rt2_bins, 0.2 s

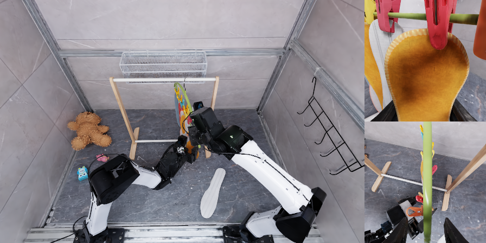R 317 -99 327, 73 20 -65, 26 -97 0, 47. L 368 -91 169, 81 -58 -1, -58 -81 10, 58. Camera -130 -33 895, 66 -1 -75, -2 -100 0

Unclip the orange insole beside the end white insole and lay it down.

0 128 128 128 128 128 128 120 128 128 128 128 128 128 104
